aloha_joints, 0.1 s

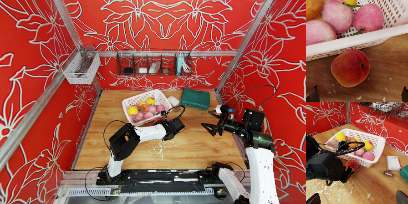R joints -14 46 60 -54 -59 -35, 212 -210 327, 60 74 -31, 78 -63 0, 88. L joints -60 111 75 -31 -46 -58, 317 0 98, 75 13 -64, 18 -98 1, 96. Camera -132 74 869, 65 -1 -76, -1 -100 0
[-1.049, 1.930, 1.317, -0.541, -0.804, -1.019, 0.97, -0.245, 0.806, 1.051, -0.937, -1.038, -0.608, 0.89]

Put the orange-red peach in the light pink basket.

[-1.069, 1.979, 1.299, -0.516, -0.958, -1.237, 0.97, -0.245, 0.806, 1.051, -0.937, -1.038, -0.608, 0.89]
